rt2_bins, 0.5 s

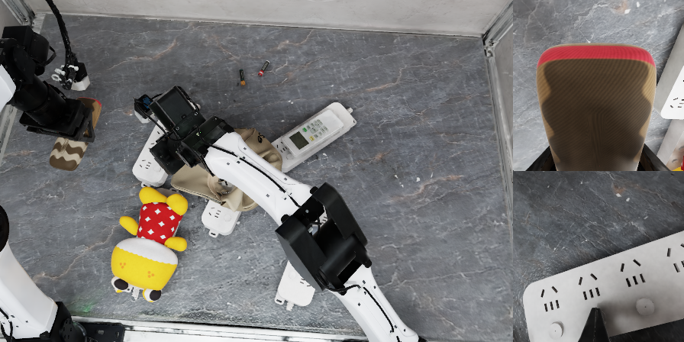R 385 168 45, 21 53 -82, 80 -58 -17, 0. L 386 339 103, -2 -10 -100, -17 -98 10, 62. Camera 60 -44 841, 34 2 -94, 6 -100 0

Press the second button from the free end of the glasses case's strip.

0 136 125 143 133 124 125 255 128 128 128 128 128 128 106
